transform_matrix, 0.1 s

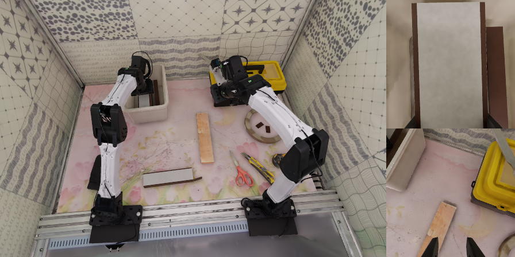R 411 -107 271, 61 28 -75, 42 -91 0, 31. L 574 230 101, 45 4 -89, 12 -99 1, 60. Camera -158 9 920, 52 -2 -85, -4 -100 0
right matrix: 0.679 0.416 0.605 0.411 0.310 -0.909 0.278 -0.107 0.666 -0.001 -0.746 0.271; gripper: 0.031
left matrix: 0.883 0.115 0.454 0.574 0.107 -0.993 0.044 0.230 0.456 0.009 -0.890 0.101; gripper: 0.060

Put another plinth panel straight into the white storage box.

right matrix: 0.679 0.415 0.606 0.411 0.309 -0.910 0.278 -0.107 0.667 -0.002 -0.745 0.271
left matrix: 0.903 0.115 0.414 0.572 0.106 -0.993 0.046 0.232 0.416 0.002 -0.909 0.079; gripper: 0.019
